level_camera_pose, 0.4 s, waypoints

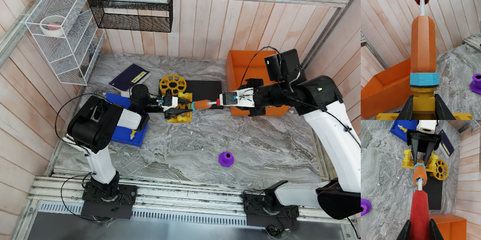R 170 553 408, -57 72 39, -9 -53 84, 22. L 42 690 480, 100 -3 -5, -3 44 -90, 22. Camera 894, 1 85 52, 100 -1 0
R542638352443572539491447584022 L510672370600497495497544410022

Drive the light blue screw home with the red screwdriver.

R542640353442572539490447584016 L510673370600497495497544410017
